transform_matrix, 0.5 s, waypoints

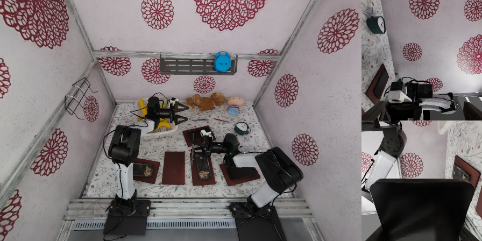R 256 -11 189, 2 100 -2, -6 -2 -100, 73. L 424 34 257, 0 -100 0, -4 0 100, 92. Camera -135 67 876, 64 -1 -77, 1 -100 2
right matrix: 0.998 -0.057 0.024 0.256 -0.025 -0.020 0.999 -0.011 -0.056 -0.998 -0.021 0.189; gripper: 0.073
left matrix: 0.999 -0.039 -0.001 0.424 -0.001 0.001 -1.000 0.034 0.039 0.999 0.001 0.257; gripper: 0.092

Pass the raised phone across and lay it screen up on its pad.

right matrix: 0.999 -0.035 0.024 0.256 -0.024 -0.012 1.000 -0.011 -0.034 -0.999 -0.013 0.193; gripper: 0.032
left matrix: 1.000 0.024 -0.001 0.429 -0.001 -0.013 -1.000 0.037 -0.024 1.000 -0.013 0.239
